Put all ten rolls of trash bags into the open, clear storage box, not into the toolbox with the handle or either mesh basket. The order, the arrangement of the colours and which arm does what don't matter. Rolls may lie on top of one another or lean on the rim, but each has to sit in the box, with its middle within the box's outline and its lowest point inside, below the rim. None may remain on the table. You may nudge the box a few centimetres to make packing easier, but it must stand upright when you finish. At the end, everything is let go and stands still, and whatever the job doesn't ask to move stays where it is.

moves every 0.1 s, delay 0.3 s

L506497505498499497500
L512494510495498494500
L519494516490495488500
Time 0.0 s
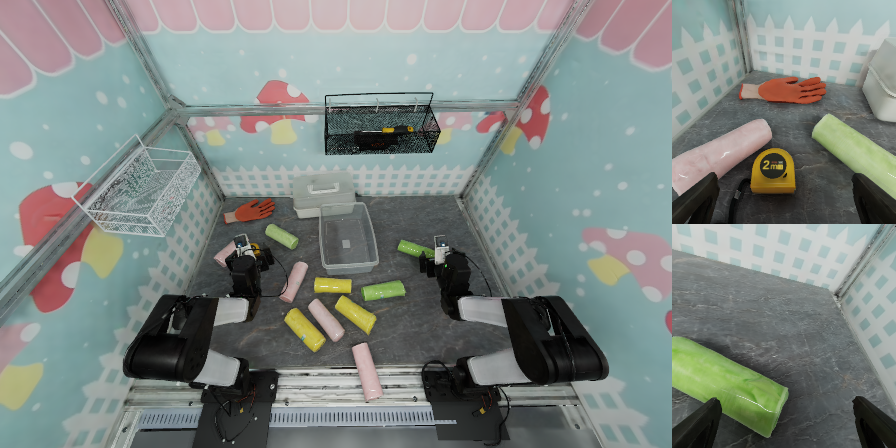C552 R590682366516538591595470495095 L428678363471527592595500531094

L521492520487492483500
L520500518481487480500
L518511512476484479500
L517520507471481480494
L516529503467479481494
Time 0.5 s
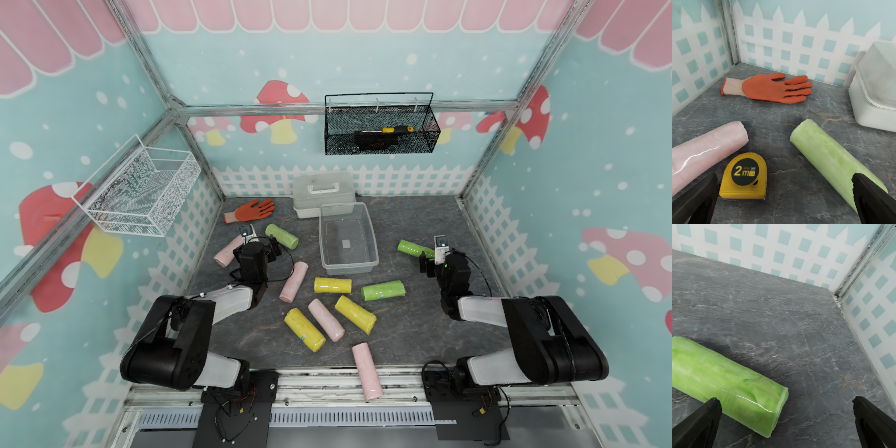C552 R590682366516538591595470495095 L435673370474536589594491532094

L515531500466476484493
L515528497466474487500
L515525495467473492495
L514523494468472495500
L512521491471474500500
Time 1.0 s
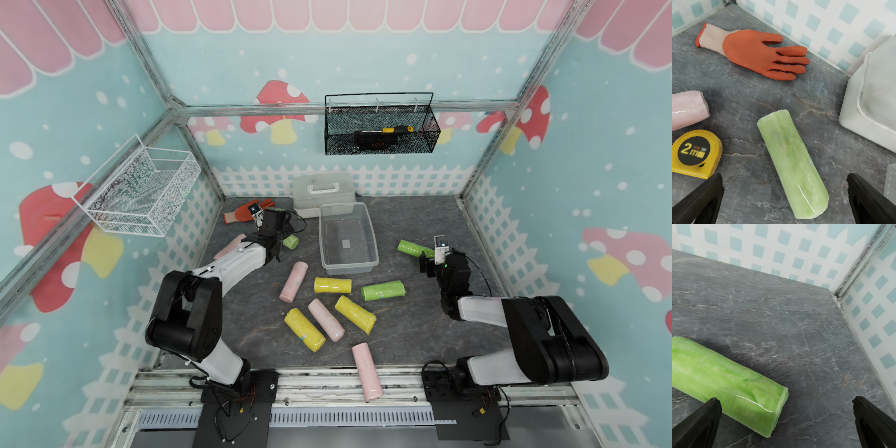C552 R590682366516538591595470495095 L445672382472565570582478553087

L510519489474476503500
L504516484478481505500
L500511483482485506500
L493507480486490507500
L491504481490493507500
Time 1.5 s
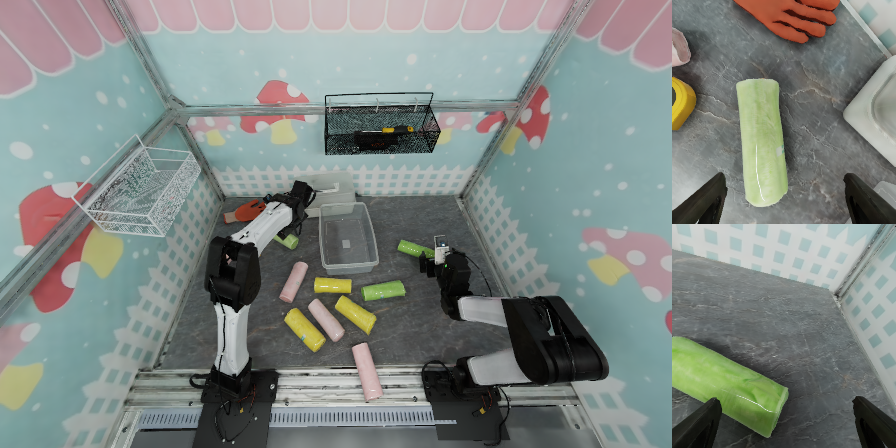C552 R590682366516538591595470495095 L456677392466585541563487577083

L490503483492496507500
L492502488494497506500
L493502491496498506500
L494502493496499506500
L495503494497499505500
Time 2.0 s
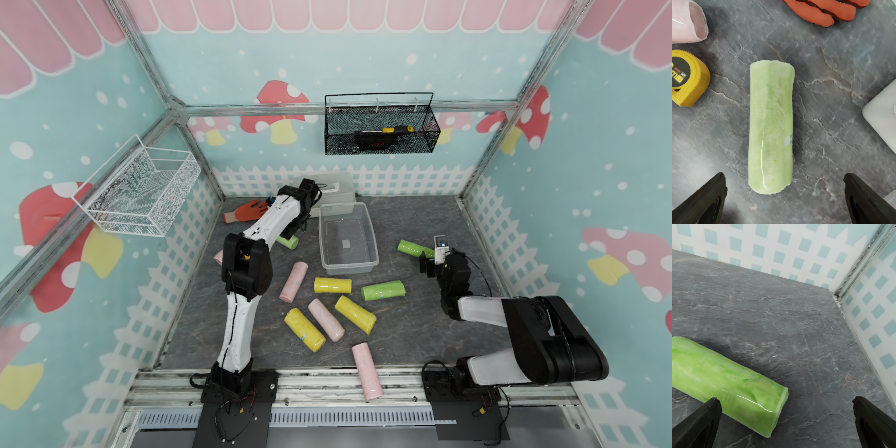C552 R590682366516538591595470495095 L457679390462588529555496583083

L496503495497500504500
L497501497
L498499499
hold
hold
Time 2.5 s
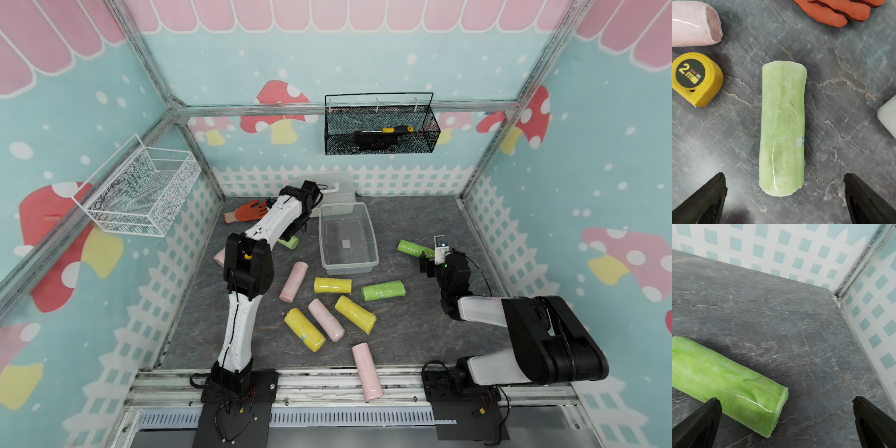C552 R590682366516538591595470495095 L455680388458587526554501584083

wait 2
R499497502497498499500 L495510505
R498493504494496497500 L490521508
R496491507486489494500 L484534511500502499500
R494488511481482492500 L478544512499503500500
R494494509473475490500 L477543514
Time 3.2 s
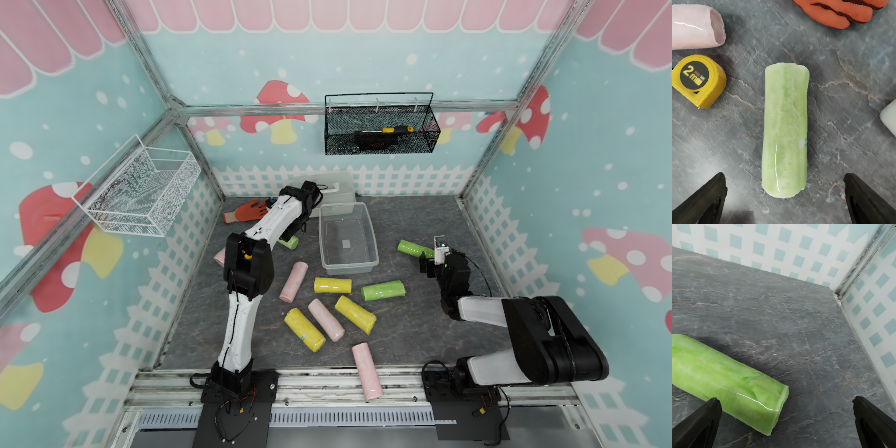C552 R590683366516540590595470496095 L455680388457587526554502584083

R492506503466470489500 L481538516
R488515497461465490500 L488529514502502498500
R486521493459462492500 L492523510502502498500
R484527489457459496492 L495519506501502498500
R484526485457458499492 L497519504
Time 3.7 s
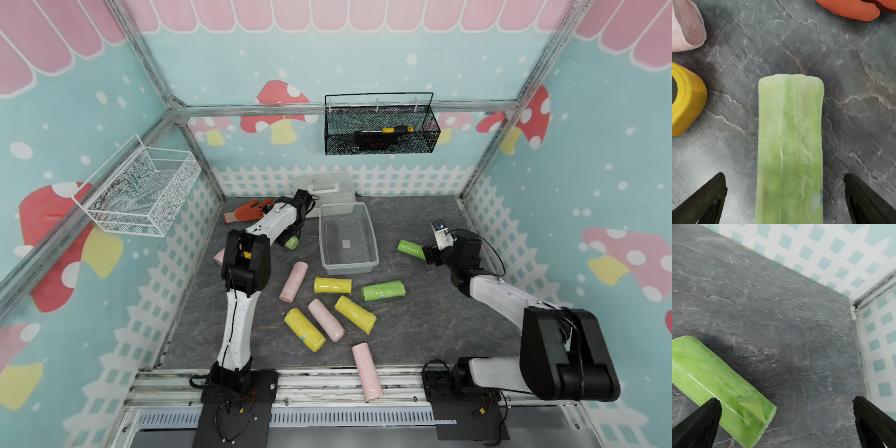C552 R589675373503557582589461523095 L448694391456586525555503584083

R483522483460458504486 L498520502
R482518481463459507491 L498522500
R482515478469466509495 L497522498498501498460
R483512476474473510500 L497521498498501498460
R485508473481482509500 L497517499499501498460
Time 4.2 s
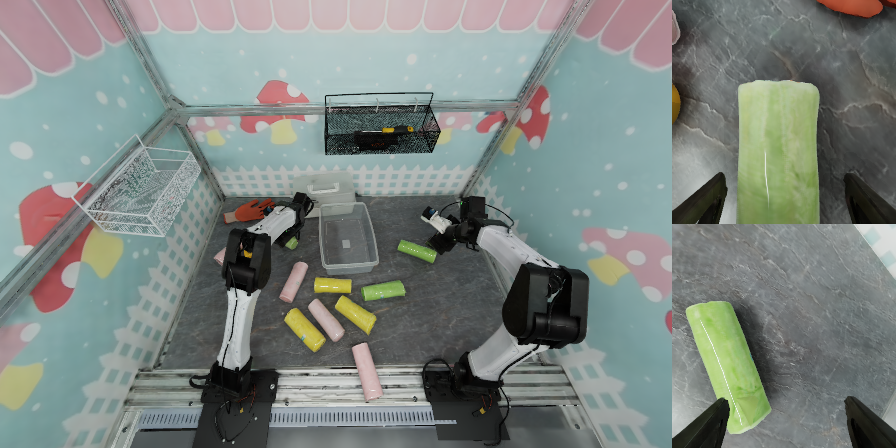C552 R587679379480586547565476572081 L447698394457586528556501583083

R489504477486489508500 L498514499499501498460
R492502481491494506500 L497513498498500498463
R494501486493497505500 L497513496498500498465
R496502490495499505500 L497504496497500498465
R496501492495499504500 L497495497498500498465
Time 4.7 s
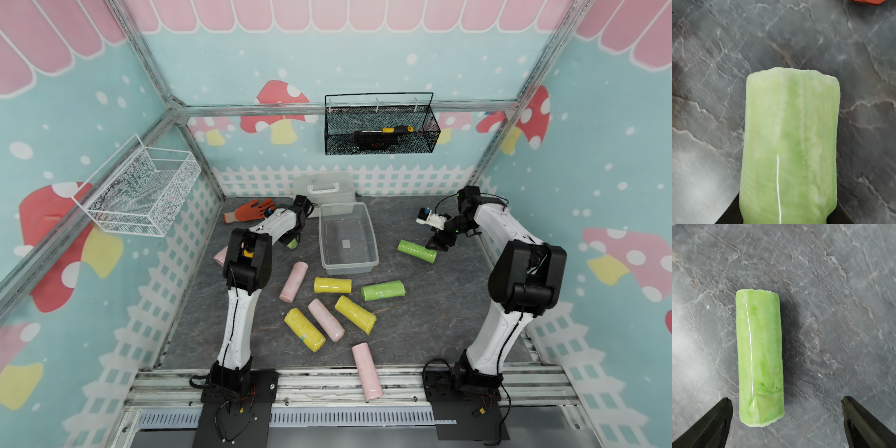C552 R583682377467592521544495590079 L447701394457586528556501583036

R497501494496499504500 L505480492498500498490
R498501496497500503500 L513466488498500498490
R499501498 L527444484496511497490
L539424483496521496490
L546416484496535496490
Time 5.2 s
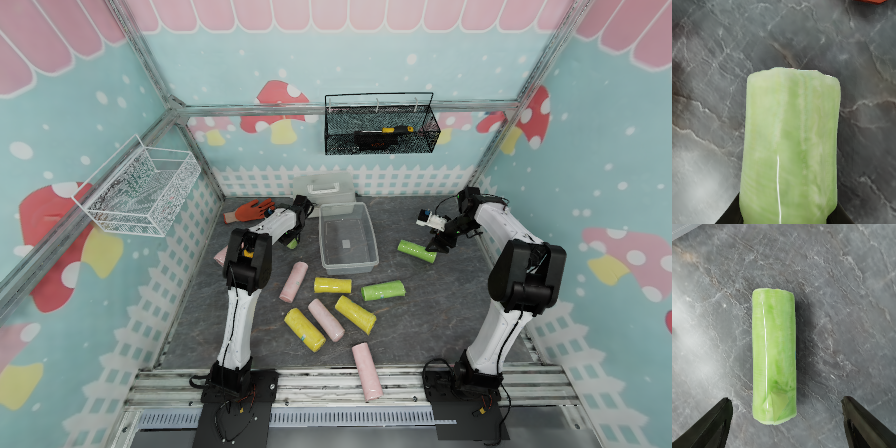C552 R582682374463592516542501591079 L447701393456586527556503583036

L546415487496545496490
L541428489495551497490
L539441491494555499490
L540451494495557500490
L542453496497558500490
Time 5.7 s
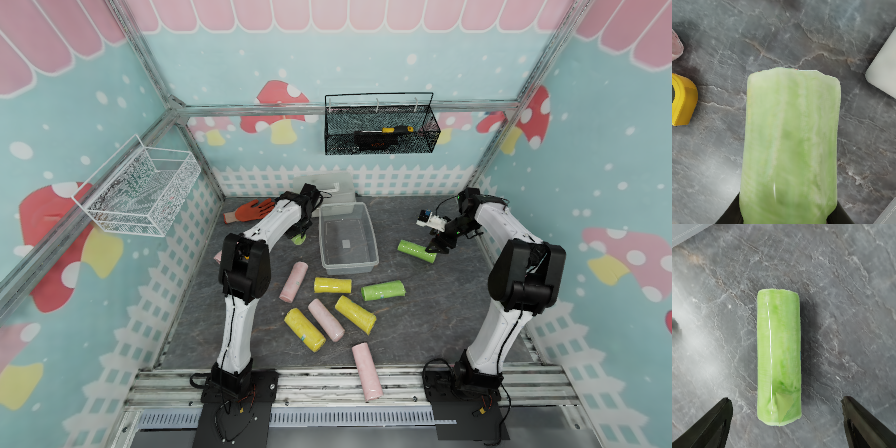C552 R582682373462591515542503591079 L461681387467589532579507560036

L548453499501560500490
L550451501504561499490
L551453504507561499490
L551455506509560499490
L553462508511560499490
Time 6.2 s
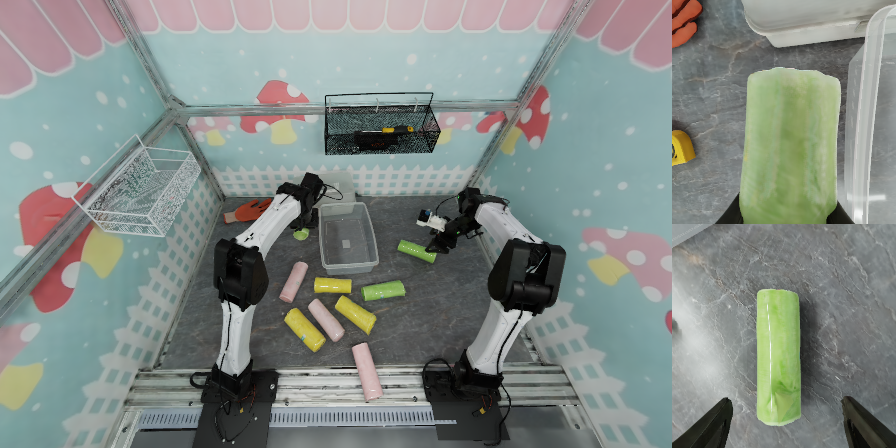C552 R582682373462591515542503591079 L473671383489593536599513498036

L556471509511560500490
L559484510511560501490
L560493510512559501490
L558499507512555501490
L555499506513550499490
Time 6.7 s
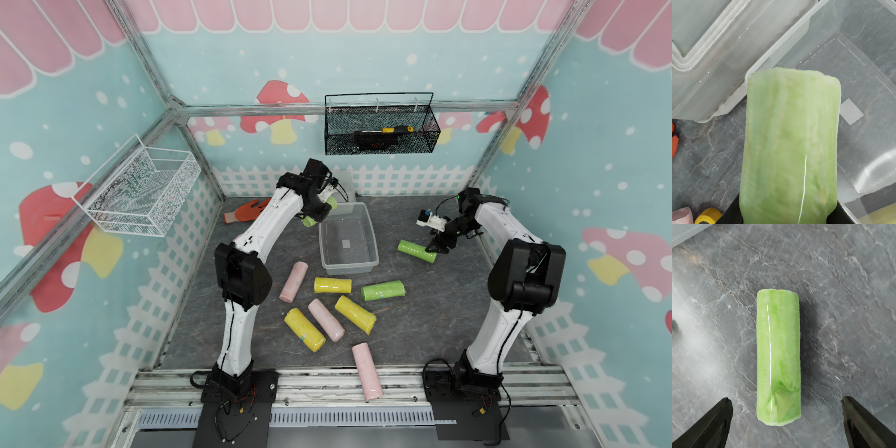C552 R582682374462591515542503591079 L488659384515589543576517437036

L547502505513543498490
L540507502512537497490
L529506501510528495490
L523505503509522494490
L519495503508515493490
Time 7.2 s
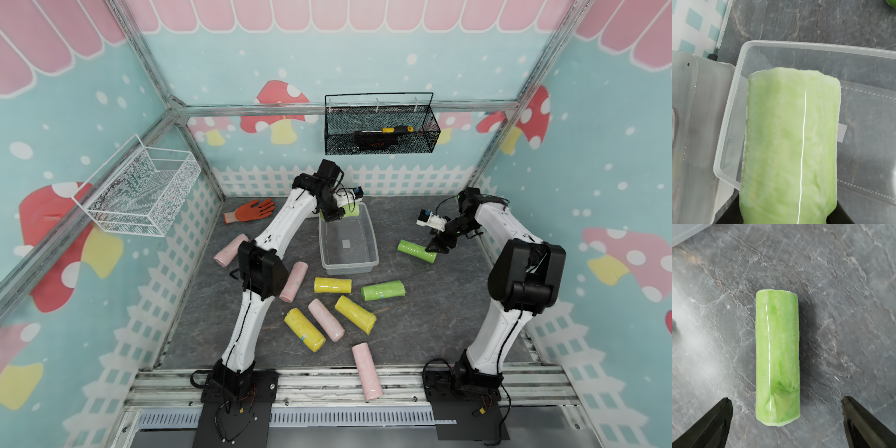C552 R582682374462591515542502591079 L502665388534587536528527408036

L517483504508510492490
L515478504508507492490
L513479502506505492490
L512480501505505493490
L511477500505505493490
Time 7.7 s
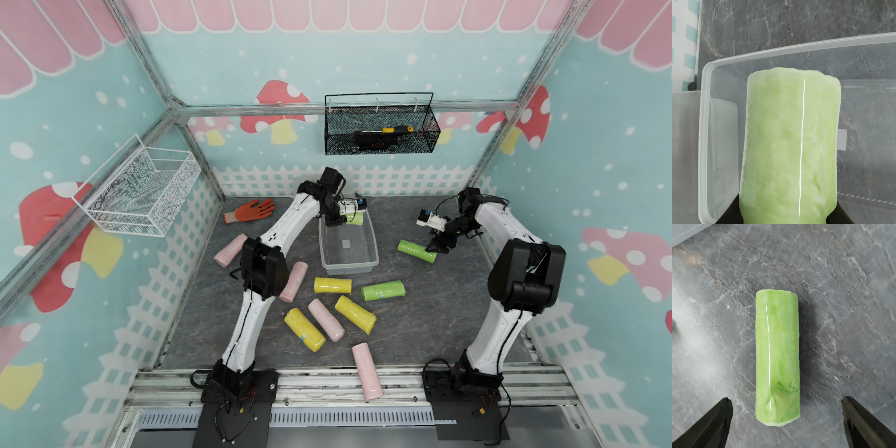C552 R582682374462591515542502591079 L504673388539586532510531405036

L510477500505504493490
L507479500504502495490
L504482500503501496490
L502488499
L501495500
